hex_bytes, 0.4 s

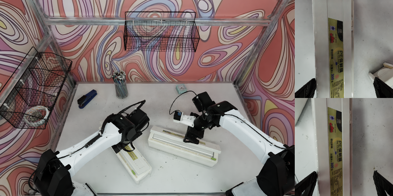R 190 731 395, -35 93 13, 34 0 94, 94. L -108 738 363, -18 92 34, 78 -7 63, 93. Camera 880, 0 77 64, 100 0 0

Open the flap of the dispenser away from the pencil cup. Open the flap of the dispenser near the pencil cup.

8399347828277E880100182E91678879F8057DA002
